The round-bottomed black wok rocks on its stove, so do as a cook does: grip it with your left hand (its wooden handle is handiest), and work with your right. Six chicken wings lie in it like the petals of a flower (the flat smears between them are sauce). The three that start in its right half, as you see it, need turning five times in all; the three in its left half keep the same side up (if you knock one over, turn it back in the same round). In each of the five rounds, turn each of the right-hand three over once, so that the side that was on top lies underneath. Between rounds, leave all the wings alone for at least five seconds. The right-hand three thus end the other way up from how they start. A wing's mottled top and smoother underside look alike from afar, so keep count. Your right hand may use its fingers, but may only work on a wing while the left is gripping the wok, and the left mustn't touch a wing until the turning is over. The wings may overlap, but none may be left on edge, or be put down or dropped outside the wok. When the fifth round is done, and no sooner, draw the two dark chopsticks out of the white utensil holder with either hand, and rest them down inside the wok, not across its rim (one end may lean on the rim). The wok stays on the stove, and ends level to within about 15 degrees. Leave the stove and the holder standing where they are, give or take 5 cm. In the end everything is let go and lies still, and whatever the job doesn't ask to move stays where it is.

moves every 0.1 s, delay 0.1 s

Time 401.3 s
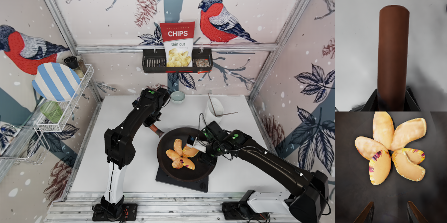C550 R536684329467593517540497592045 L468680376472594519560502580031

R499496499499501503500
R499496499
R499496499
R500497499
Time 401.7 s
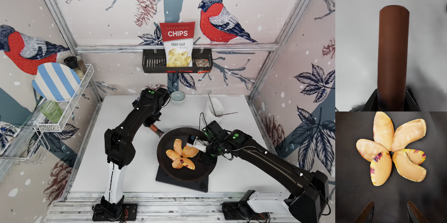C550 R536684328465592516542500591045 L468680376472594519560502580031

R500497500
R500498500
hold
hold
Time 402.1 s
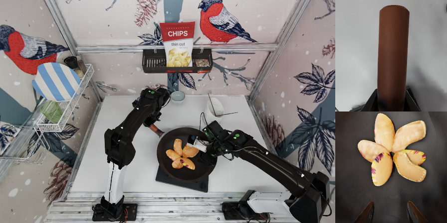C550 R536683328464592516541500591045 L468680376472594519560502580031

hold
hold
hold
hold
hold
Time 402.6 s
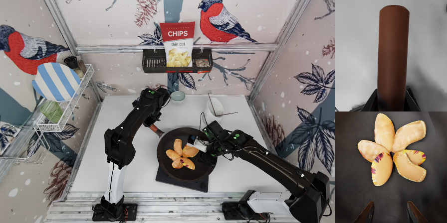C550 R536683328464592516541500591045 L468680376472594519560502580031

hold
hold
hold
hold
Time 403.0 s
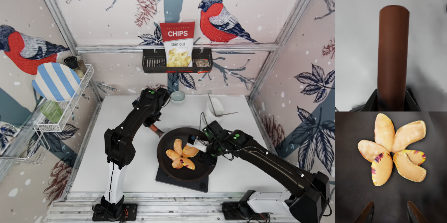C550 R536683328464592516541500591045 L468680376472594519560502580031

hold
hold
hold
hold
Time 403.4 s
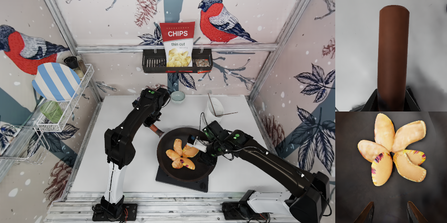C550 R536683328464592516541500591045 L468680376472594519560502580031

hold
hold
hold
hold
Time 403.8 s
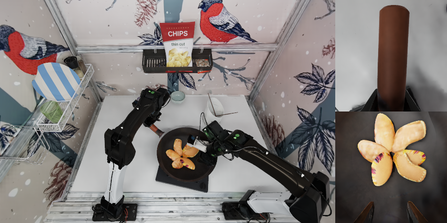C550 R536683328464592516541500591045 L468680376472594519560502580031

hold
hold
hold
hold
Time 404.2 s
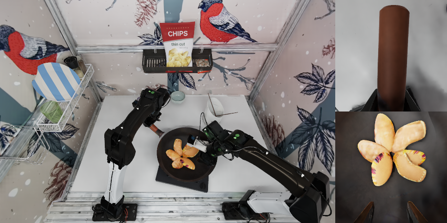C550 R536683328464592516541500591045 L468680376472594519560502580031

hold
hold
hold
hold
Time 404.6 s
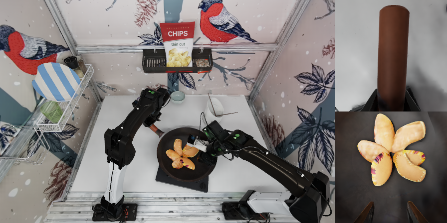C550 R536683328464592517542500591045 L468680376472594519560502580031

hold
hold
hold
hold
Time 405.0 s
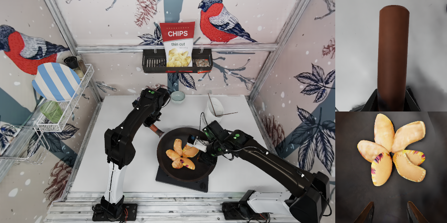C550 R536683328464592517542500591045 L468680376472594519560502580031

hold
hold
hold
hold
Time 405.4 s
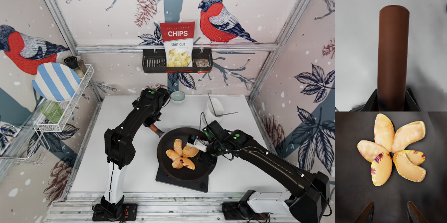C550 R536683328464592517542500591045 L468680376472594519560502580031

hold
hold
hold
hold
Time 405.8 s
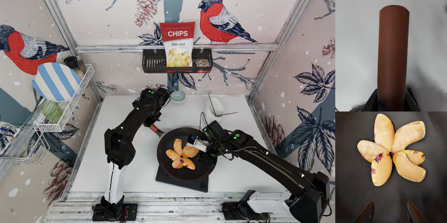C550 R536683328464592517542500591045 L468680376472594519560502580031

hold
hold
hold
hold
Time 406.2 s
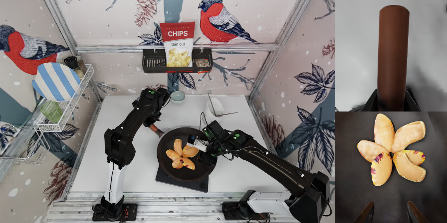C550 R536683328464592517542500591045 L468680376472594519560502580031

hold
hold
hold
hold
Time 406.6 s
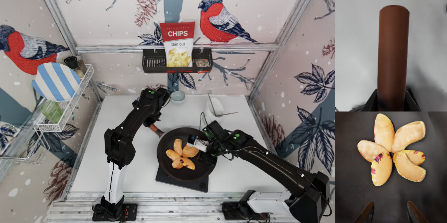C550 R536683328464592517542500591045 L468680376472594519560502580031

hold
hold
hold
hold
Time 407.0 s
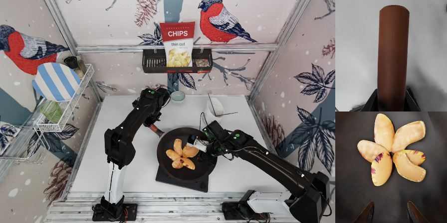C550 R536683328464592517542500591045 L468680376472594519560502580031

hold
hold
R483513498492507491512
R466526497483513483512
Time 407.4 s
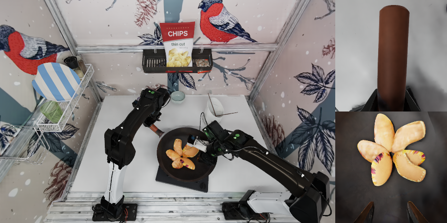C550 R536683328465592517542500591047 L468680376472594519560502580031

R458543496478519475507
R466556494477525471500
R488541492484522477500
R502520493492515486500
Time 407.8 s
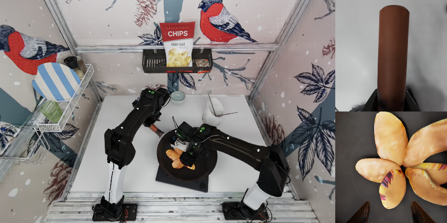C550 R520696329486599500554508584057 L468680376472594519560502580031

R510503494497509493500
R508499495499505496500
R505499497499503497500
R504499497
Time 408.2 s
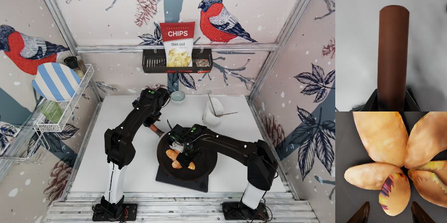C550 R520699328494600496562507578057 L468680376472594519560502580031

R503499497
R502500498
R501500498
hold
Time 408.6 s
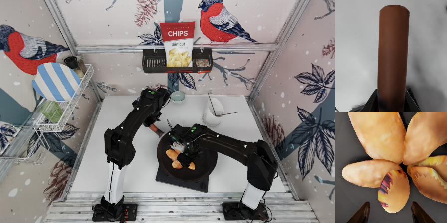C550 R521698328495600496564506577057 L468680376472594519560502580031

hold
hold
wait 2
R498503501503497504494
R497506501506493507494
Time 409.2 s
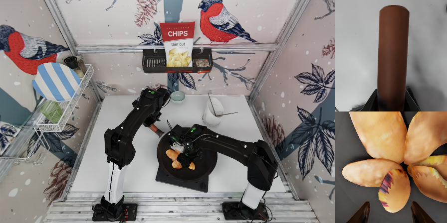C550 R521698327495600496563506577056 L468680376472594519560502580031

R498510500505494506495
R497512501504495504500
R495514502503496503500
R496517501502497502500
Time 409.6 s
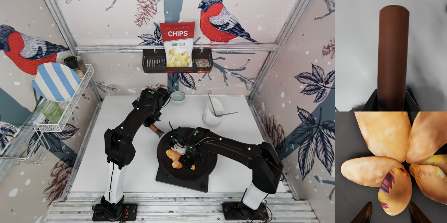C550 R522700326492600499561506579050 L468680376472594519560502580031

R498518500501498501500
R498518500
R498517500
R498516499
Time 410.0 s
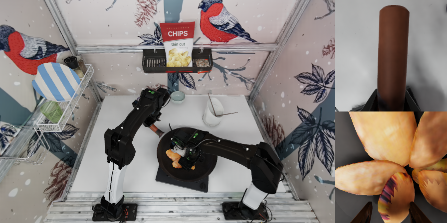C550 R522704326491600500560505580050 L468680376472594519560502580031

R499514498
R499512497
R499511496
R499510496
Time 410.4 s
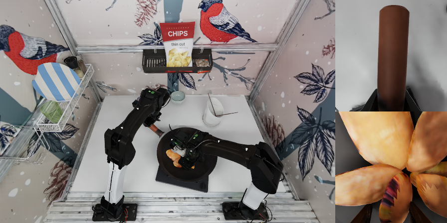C550 R522705327491600502560503580050 L468680376472594519560502580031

R499510495
R499509495
R499508494497498500500
R499507494497498500500
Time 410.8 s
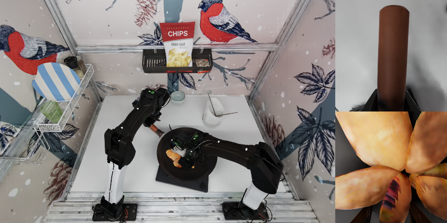C550 R522706328491600504560502580050 L468680376472594519560502580031

R499507494497498500500
R499507494497498500500
R499507494497498500500
R499506494496499500500
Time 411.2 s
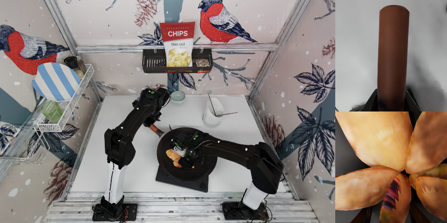C550 R522706328491600504560502580050 L468680376472594519560502580031

R499506494496499500500
R499506493496499500500
R499506494496499500500
R499506494496499500500
R499506494496499500500
R501506496499499498494
R502506498501498497494
R502506498504498495488
R502506497506498493488
R501506497506498493488
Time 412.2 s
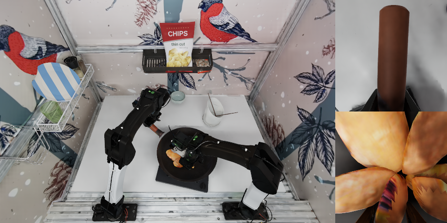C550 R522706329493599507559498581041 L468680376472594519560502580031

R501505495504499494489
R502505496501500496488
R503505496498501498488
R503504496497502498488
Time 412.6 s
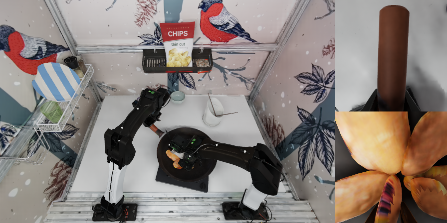C550 R522706330498599516556487582023 L468680376472594519560502580031

R503503495496502498489
R503496496496502498491
R502489497496502499493
R501480499497502499494
